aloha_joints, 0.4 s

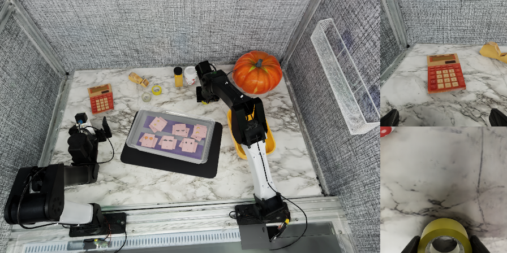R joints 19 142 121 -50 6 18, 530 -145 20, 33 0 -94, -1 -100 0, 48. L joints 2 88 16 60 -5 1, 377 337 118, 97 13 -21, 13 -99 -4, 93. Camera -87 -25 889, 47 -3 -88, -6 -100 0
[0.039, 1.530, 0.275, 1.041, -0.095, 0.023, 1.00, 0.329, 2.476, 2.111, -0.881, 0.104, 0.311, 0.51]

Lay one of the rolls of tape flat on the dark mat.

[0.039, 1.530, 0.275, 1.041, -0.095, 0.023, 1.00, 0.328, 2.485, 2.128, -0.898, 0.101, 0.311, 0.65]
